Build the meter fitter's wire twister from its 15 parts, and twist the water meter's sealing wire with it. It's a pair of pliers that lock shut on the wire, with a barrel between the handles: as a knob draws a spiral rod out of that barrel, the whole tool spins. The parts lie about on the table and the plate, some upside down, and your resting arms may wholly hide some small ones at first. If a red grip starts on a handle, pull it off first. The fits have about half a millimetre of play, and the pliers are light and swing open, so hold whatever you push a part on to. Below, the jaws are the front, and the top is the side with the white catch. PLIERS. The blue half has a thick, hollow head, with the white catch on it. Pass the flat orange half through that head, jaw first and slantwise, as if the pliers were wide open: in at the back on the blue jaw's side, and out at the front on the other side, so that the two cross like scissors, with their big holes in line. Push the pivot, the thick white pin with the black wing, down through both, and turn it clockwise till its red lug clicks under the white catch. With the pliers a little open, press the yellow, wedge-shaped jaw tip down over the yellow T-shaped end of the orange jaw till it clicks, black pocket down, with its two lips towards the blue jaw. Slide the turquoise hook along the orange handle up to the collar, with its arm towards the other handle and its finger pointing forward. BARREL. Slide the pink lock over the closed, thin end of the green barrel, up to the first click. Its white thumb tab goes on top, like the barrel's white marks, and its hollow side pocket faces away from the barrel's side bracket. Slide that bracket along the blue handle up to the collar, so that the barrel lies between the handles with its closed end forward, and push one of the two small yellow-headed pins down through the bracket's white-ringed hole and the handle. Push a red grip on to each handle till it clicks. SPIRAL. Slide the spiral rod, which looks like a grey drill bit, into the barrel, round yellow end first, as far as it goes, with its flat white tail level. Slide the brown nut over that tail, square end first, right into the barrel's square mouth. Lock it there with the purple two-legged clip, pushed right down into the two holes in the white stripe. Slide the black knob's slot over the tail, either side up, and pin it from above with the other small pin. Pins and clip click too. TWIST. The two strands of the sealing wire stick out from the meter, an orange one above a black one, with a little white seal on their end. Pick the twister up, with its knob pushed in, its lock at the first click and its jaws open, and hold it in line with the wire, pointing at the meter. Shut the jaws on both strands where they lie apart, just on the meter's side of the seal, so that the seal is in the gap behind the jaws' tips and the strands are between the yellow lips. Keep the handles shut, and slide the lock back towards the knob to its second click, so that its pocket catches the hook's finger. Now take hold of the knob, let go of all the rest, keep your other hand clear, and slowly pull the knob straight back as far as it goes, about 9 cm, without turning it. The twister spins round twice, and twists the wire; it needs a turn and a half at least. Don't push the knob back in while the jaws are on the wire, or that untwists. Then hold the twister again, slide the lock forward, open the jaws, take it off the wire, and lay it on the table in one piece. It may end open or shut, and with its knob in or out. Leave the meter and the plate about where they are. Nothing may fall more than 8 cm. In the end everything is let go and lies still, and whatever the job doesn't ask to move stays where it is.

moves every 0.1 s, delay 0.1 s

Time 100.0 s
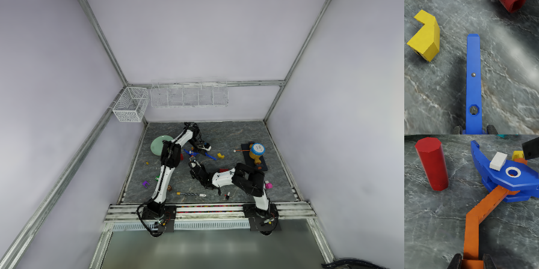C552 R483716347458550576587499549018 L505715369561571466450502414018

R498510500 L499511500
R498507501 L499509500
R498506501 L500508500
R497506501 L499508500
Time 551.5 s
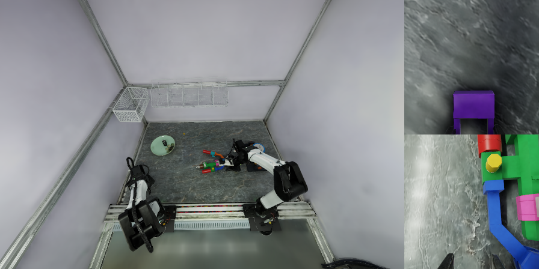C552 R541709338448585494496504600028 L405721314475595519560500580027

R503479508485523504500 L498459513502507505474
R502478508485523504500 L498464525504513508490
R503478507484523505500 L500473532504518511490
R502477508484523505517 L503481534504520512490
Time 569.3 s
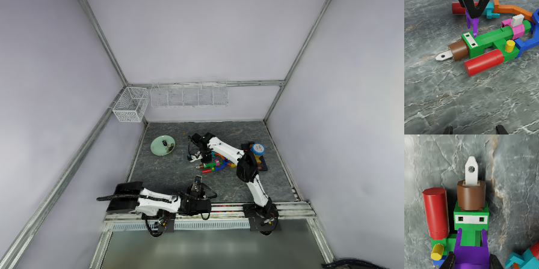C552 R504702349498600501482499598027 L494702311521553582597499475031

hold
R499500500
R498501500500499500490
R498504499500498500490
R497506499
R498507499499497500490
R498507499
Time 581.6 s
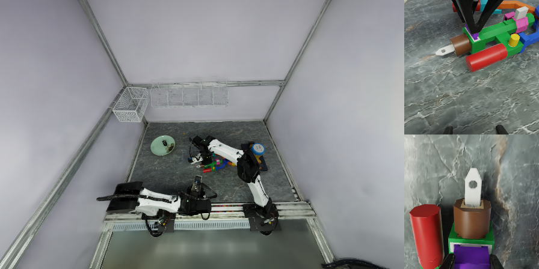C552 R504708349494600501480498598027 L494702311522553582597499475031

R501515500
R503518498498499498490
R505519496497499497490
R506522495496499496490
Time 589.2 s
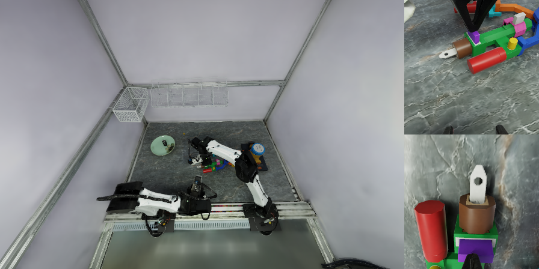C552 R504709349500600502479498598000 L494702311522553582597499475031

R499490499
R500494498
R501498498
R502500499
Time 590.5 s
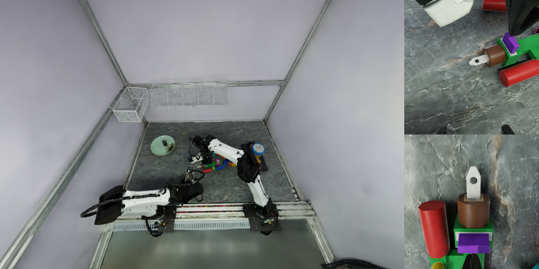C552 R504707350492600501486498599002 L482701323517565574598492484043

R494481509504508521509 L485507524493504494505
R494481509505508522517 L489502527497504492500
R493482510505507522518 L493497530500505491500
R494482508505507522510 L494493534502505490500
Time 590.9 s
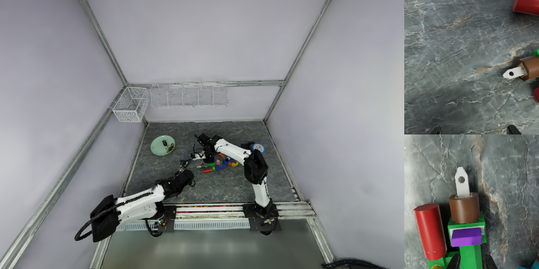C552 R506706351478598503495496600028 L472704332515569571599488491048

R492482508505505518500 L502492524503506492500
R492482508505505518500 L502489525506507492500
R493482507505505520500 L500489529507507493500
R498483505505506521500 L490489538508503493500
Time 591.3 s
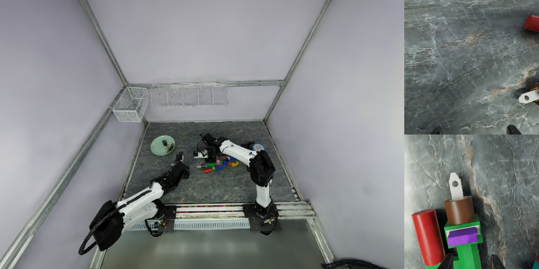C552 R507705351467594505502495600029 L467703340518567572598483492048

R497481507505505518500 L497489530508504494500
R495479508506504519500 L499486530510507495500
R494480506507504521500 L496483534512507496500
R499483502506505522500 L488483540512505496500
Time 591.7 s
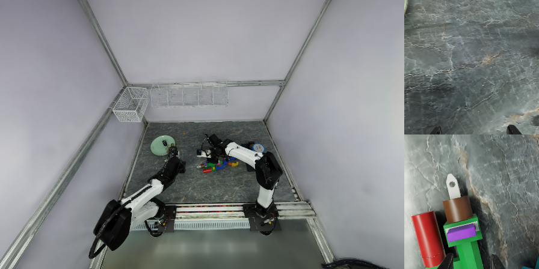C552 R509705351456589508508495600029 L461703349517564575598481494048

R497481504506504519500 L495483532511506497500
R496479506507503520500 L496479534513508497500
R497480505508503522500 L494474539516508498500
R502483500507503523500 L487472546517507498500
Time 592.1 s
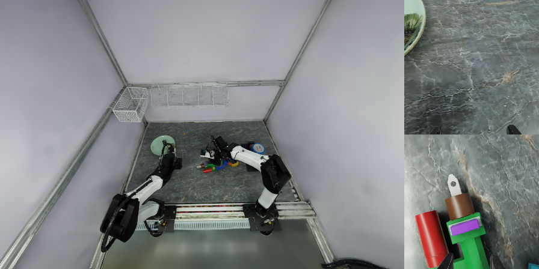C552 R512705350446583511514496599029 L454705356517563576598481494048

R498481502507502519500 L494470539516507498500
R497479502509502520500 L495467540518509499500
R499480499509501522500 L491468542519510501500
R506484494508502523500 L482471546519509502500
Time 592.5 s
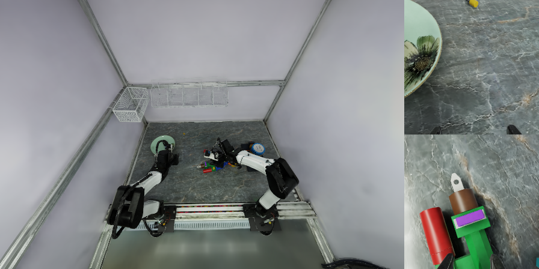C552 R515706347436576515519497598029 L447704365517558579598482492048

R501481499508501520500 L489472537517508502500
R501481497509501520500 L490470536519510503500
R503483493510500521500 L486471537520511504500
R511488485509501521500 L476474542520511505500
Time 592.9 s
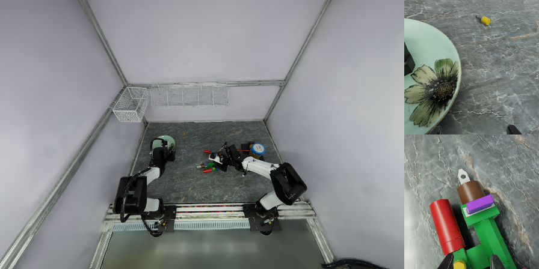C552 R520708343428567518523499597029 L440703373518553583598485489048

R509488487508500519500 L472477540520511507500
R504485492509499517500 L476477536521512508500
R500483496509499514500 L480477531520512508500
R500485497508499512500 L484478527519512508500
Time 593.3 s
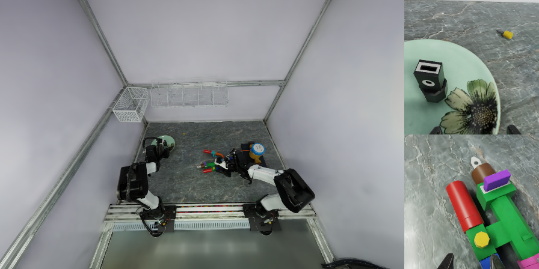C552 R525711337422559520526502597029 L428706380518548586598491485048

R499484498508499510500 L492476522517511506500
R498485501507499508500 L494477519515509505500
R497485502507499507500 L495480516513507504500
R497486502506499506500 L493483515511506504500
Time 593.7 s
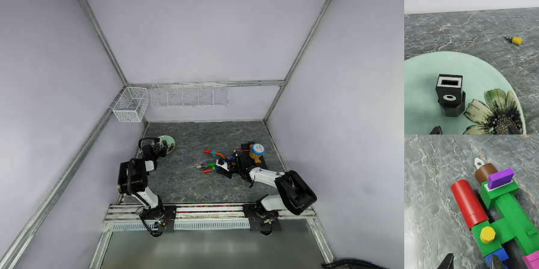C552 R525710336420557521526502597029 L424705383520544588598495480048

R498487502506499505500 L493485513510505503500
R498488502506499505500 L494485513510505503500
R498488501506499505500 L495484513510505503500
R498489501505499505500 L495485513510505503500
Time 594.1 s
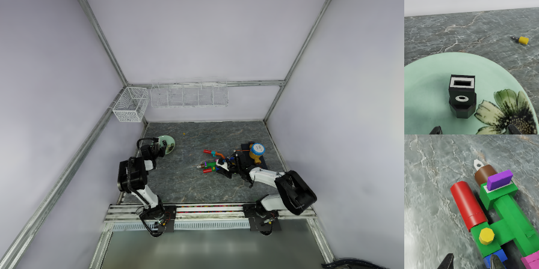C552 R525710336420556521526501597029 L421707384519543588598496480048

R498490502505499504500 L494485512510505503500
R498492502504499503500 L497484512510505503500
R499496501 L499483511509505502500
L502481511509505502500
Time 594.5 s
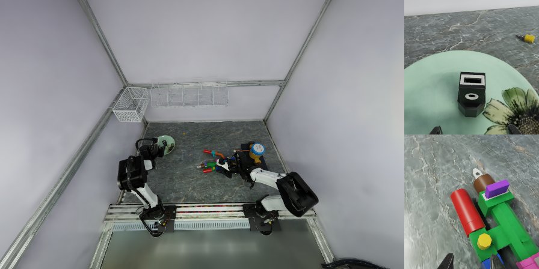C552 R524707337418552523525498597029 L419707384519543588598497480048

L502481511509505502500
L502482511509505502500
L502482511509505502500
L501485509508504502500
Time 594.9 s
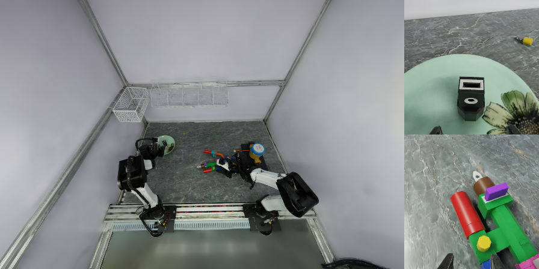C552 R524707337417552523525498597029 L420705386521540589598498478048

L500490505505502501500
L500495502503501501500
L500498501
hold
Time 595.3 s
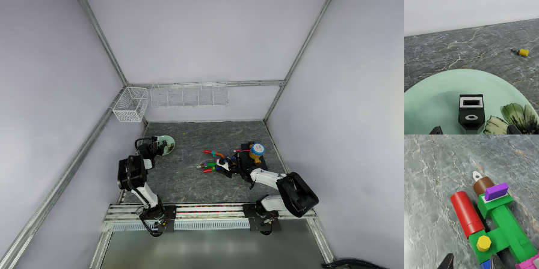C552 R524707337417552523525498597029 L420703387522536591597501476048

hold
hold
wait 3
L500504504
L500507508
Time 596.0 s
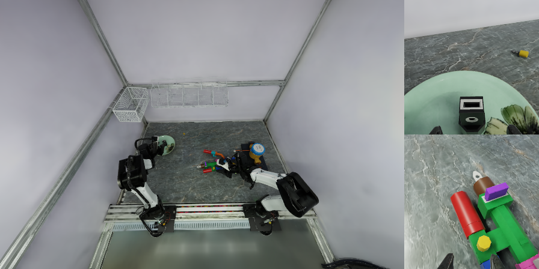C552 R524707337417552523525498597029 L420703387522536591597501476048

L501512513
L502513515
L502511515
L504506511
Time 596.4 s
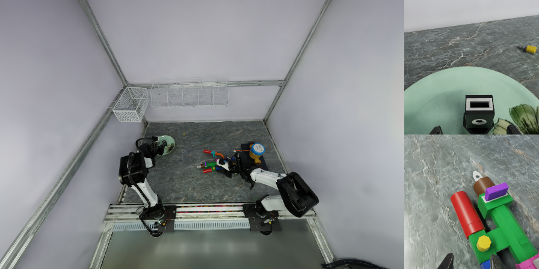C552 R524707337417552523525498597029 L419708391522537590597500476048

L504502511
L504500510502499499500
L504501510
L505503509
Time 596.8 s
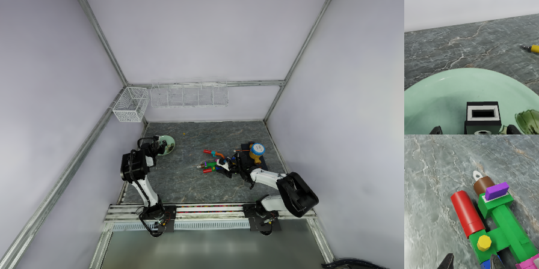C552 R525707337417552523525498597029 L419710394522536591597501476048

L505502507
L505501508
L505501508
L505500507
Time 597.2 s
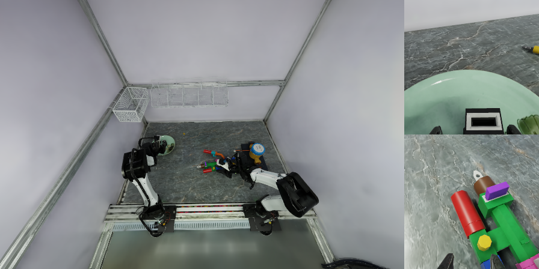C552 R525707337418552522525498597029 L420710396522536591597501476048

L504501504
L504500502
L503500502
L503500502
L504500502
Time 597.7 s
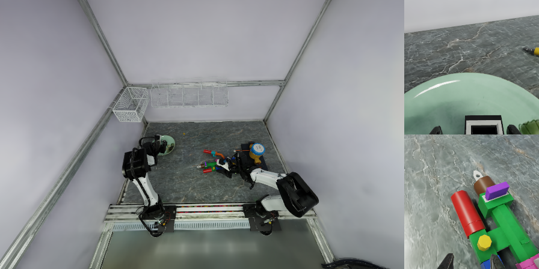C552 R525707337418552522525498597029 L420711396522536591597501476048

L503500501
hold
hold
hold
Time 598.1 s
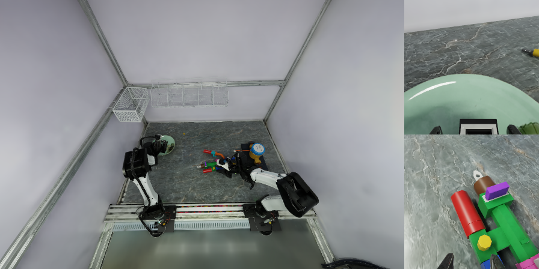C552 R525707337418552522525498597029 L421711397522536591597500477048

hold
hold
L500500500499500500460
L500500500499500500460
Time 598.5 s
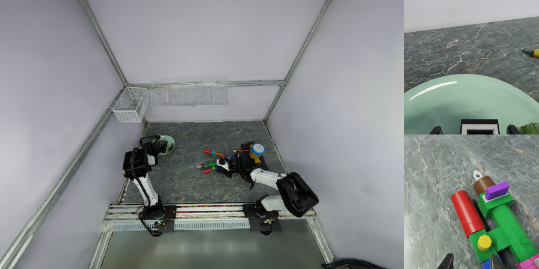C552 R525707337418552522525498597029 L421711397521536591597500477029

L500500500499500500472
L501500500499501500477
L501500500499501500477
L501500499499501500477
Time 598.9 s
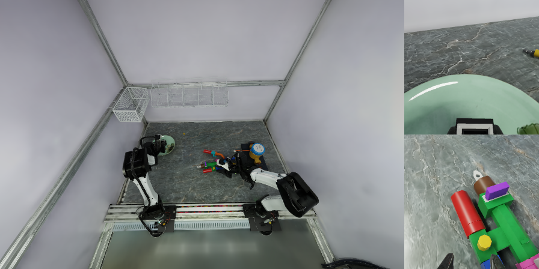C552 R525707337418552522525498597029 L421711397521536591597500477024

L501495497498500500490
L501489496496500500490
L507479494492501502490
L512468493490501506490
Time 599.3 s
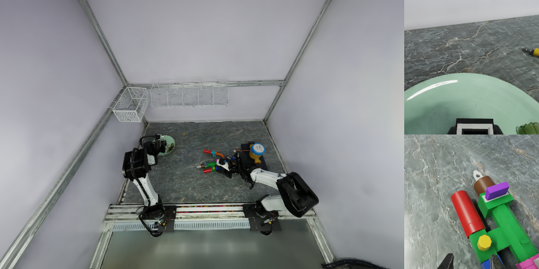C552 R525707337418552522525498597029 L421710396522540589597498477024

L524465490489504512490
L531470485486506516490
L522488485487504513490
L519498478484504514490
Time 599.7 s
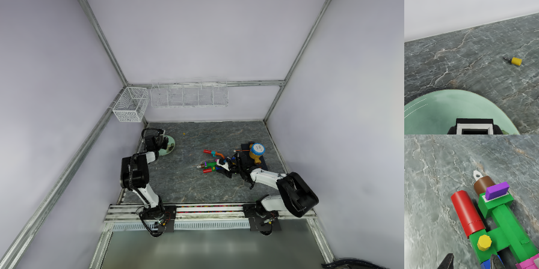C552 R525707337418552522525498597029 L431697395523549584595507470024

L519501471482504515490
L513497476486503513490
L517489474488506513490
L515490471487507515490
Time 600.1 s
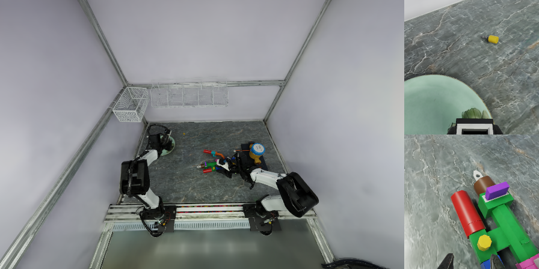C552 R525707337418552522525498597029 L438697389520563575593513464024

L516495465484508517490
L519496462483510518490
L514500460482510518490
L509503459481510518490
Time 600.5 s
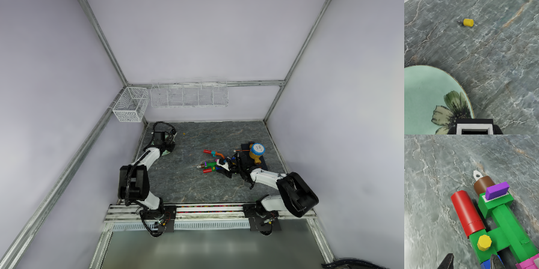C552 R525707337418552522525498597029 L445696381517576562586520452024

L506506459481510518490
L505507460482511518490
L504508461482512518490
L502509462482512518490
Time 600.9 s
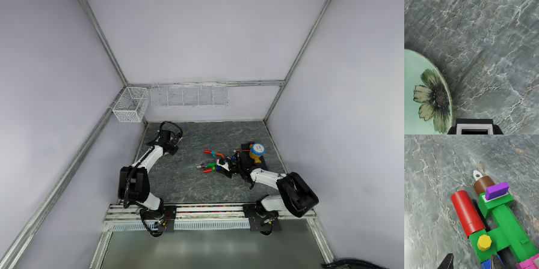C552 R525707337418552523525498597029 L450698371511588546575523439024

L500510464482512518490
L499514465481512518490
L498519465479513519490
L496521465479513519490
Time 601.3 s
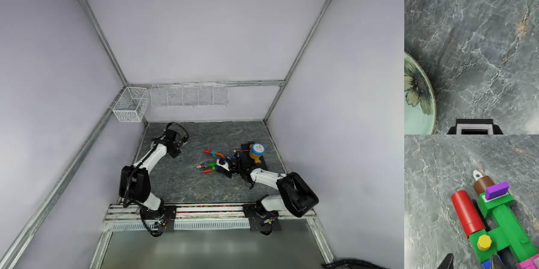C552 R525707337418552523525498597029 L453699363502595532563524426024

L495521465479514519490
L493519466479514519490
L493518467480514519490
L492518467480514519490
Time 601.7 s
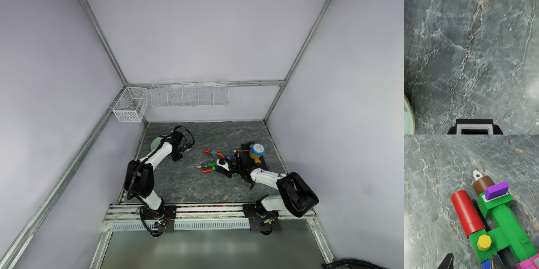C552 R525707337418552523525498597029 L455705357491598517548519414024

L490518466479514519490
L488517467479515519490
L487515468480515518490
L487513469481514517490
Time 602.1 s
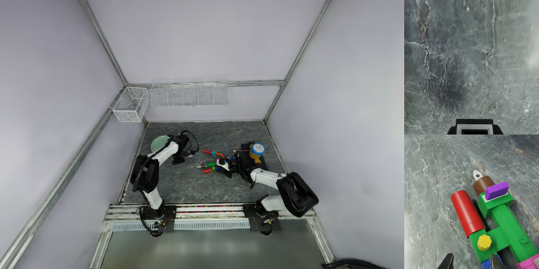C552 R525707337418552523525498597029 L455711350479598504533511406024

L488508474484511514490
L488508479487508512490
L488508482490505510490
L489509483491504508490
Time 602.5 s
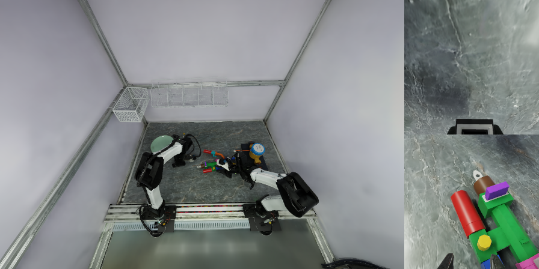C552 R525707337418552523525498597029 L455713347471596499524506403024

L489510483491504508490
L489509483491503507490
L489511482491502507490
L489512482492502506490
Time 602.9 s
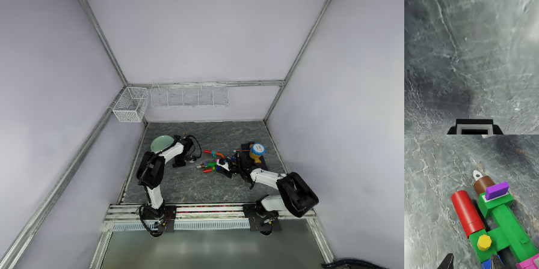C552 R525707337418552523525498597029 L455715347470595498522505403024

L488512481492501506490
L488511481492501506490
L488508482492501507490
L488507482492501507490
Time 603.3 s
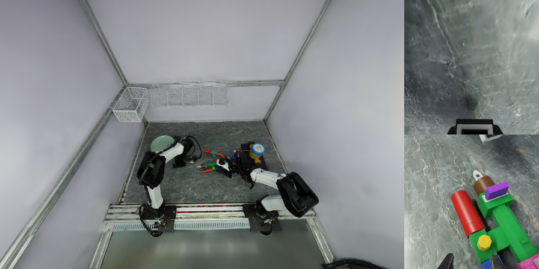C552 R525707337418552523525498597029 L455716347470595499522506403024

L488506481491501507490
L488506481492501506490
L489505483492501505490
L492502486494501504490
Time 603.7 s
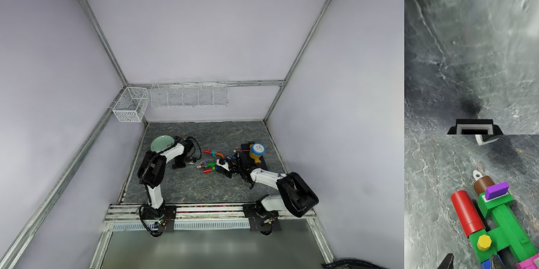C552 R525707337418552523525498597029 L454718345467594495521502402024

L495500493496501503490
L497499496
L499500498
hold
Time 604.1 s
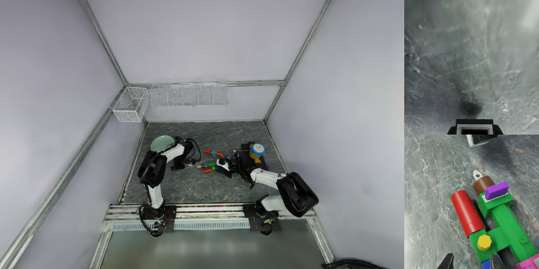C552 R525707337418552523525498597029 L452718343464593492521499402024

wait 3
L501501501
L501503502501499500490
L501505502501499501490
L501507502
L501507502502499502490
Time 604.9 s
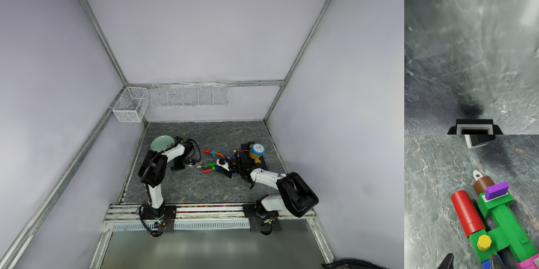C552 R525707337418552523525498597029 L452719342463592491520498402024

L500507503503498501490
L500505502503498501490
L500503503502498500490
L501502503502498500531
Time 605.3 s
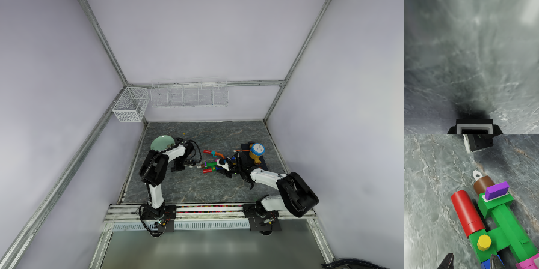C552 R525707337418552523525498597029 L452720342462592491519499402024

L501502503502498500531
L501501503502498500525
L501501503
L501501502
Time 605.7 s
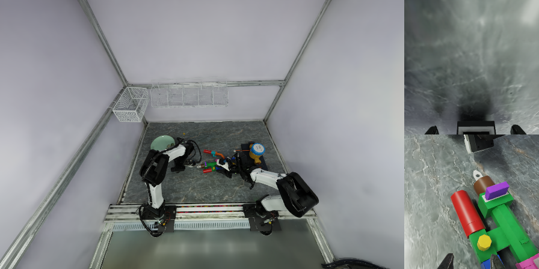C552 R525707337418552523525498597029 L452720342462592491521499402054

L501500502
L502497502501501494500
L503495501501502489500
L502491501503502481500
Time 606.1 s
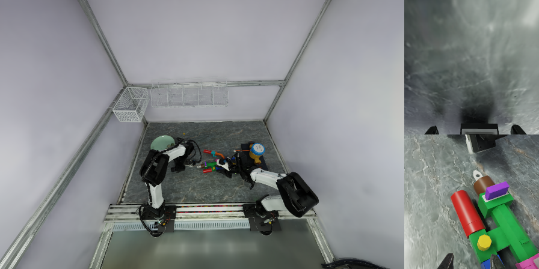C552 R525707337418552523525498597029 L453721343463593492520500402054

L500486500505503475500
L498483502507503471500
L499485503507504470500
L501488503507505470500
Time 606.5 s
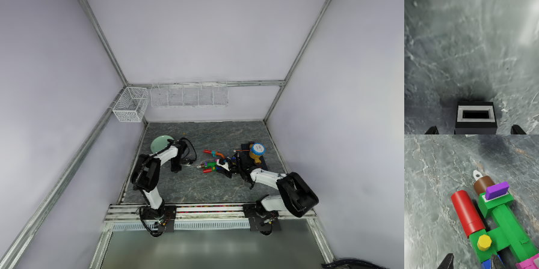C552 R525707337418552523525498597029 L449718342484599496522499402054

L501490502506506470500
L502488501507507469500
L503486502509507469500
L504485502510507468500
